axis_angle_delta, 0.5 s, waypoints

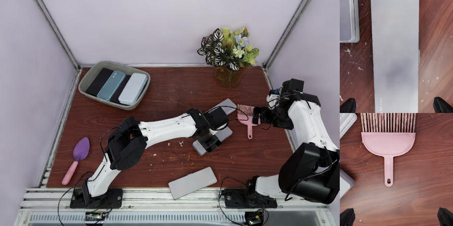R 278 -392 143, 25 -5 -97, -19 -98 0, 94. L 234 -147 73, 19 -27 -94, -83 -56 0, 89. Camera -111 10 846, 53 0 -85, 0 -100 0

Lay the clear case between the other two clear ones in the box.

right position: 0.0 0.0 0.0; rotation: -0.54 0.09 -0.84 0.1; gripper: 9.5
left position: 0.0 0.0 -4.5; rotation: -0.13 0.88 -0.45 0.2; gripper: 8.8
